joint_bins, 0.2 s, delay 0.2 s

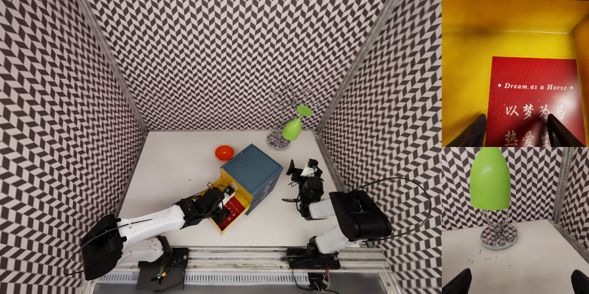R joints 4 90 13 74 14 3, 375 -323 155, 98 -18 -6, -19 -98 -3, 93. L joints -56 68 34 -17 -2 -6, 181 54 98, 38 -49 -78, -75 -66 5, 59. Camera -113 55 889, 63 2 -78, 1 -100 -2

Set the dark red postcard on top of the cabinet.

128 128 128 128 128 128 255 128 128 128 127 128 128 165
